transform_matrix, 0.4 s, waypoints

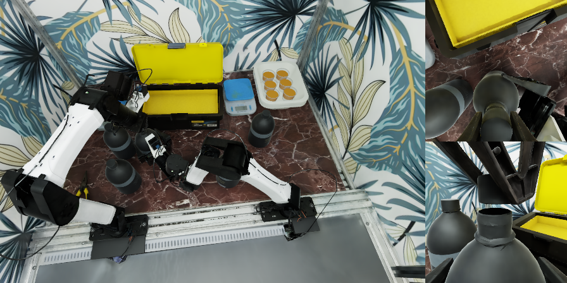R 289 192 132, 80 57 19, 58 -81 0, 89. L 293 189 215, 33 -16 -93, -44 -90 0, 29. Camera -181 -28 852, 51 -4 -86, -10 -99 -2
right matrix: -0.154 0.581 0.799 0.289 -0.110 -0.814 0.571 0.192 0.982 0.000 0.189 0.132; gripper: 0.089
left matrix: 0.835 -0.440 0.331 0.293 -0.409 -0.898 -0.161 0.189 0.369 -0.001 -0.930 0.215; gripper: 0.029

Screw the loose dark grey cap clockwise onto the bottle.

right matrix: -0.154 0.582 0.798 0.289 -0.108 -0.813 0.572 0.191 0.982 0.002 0.188 0.132; gripper: 0.084
left matrix: 0.844 -0.429 0.324 0.292 -0.399 -0.904 -0.157 0.192 0.360 0.003 -0.933 0.196; gripper: 0.014
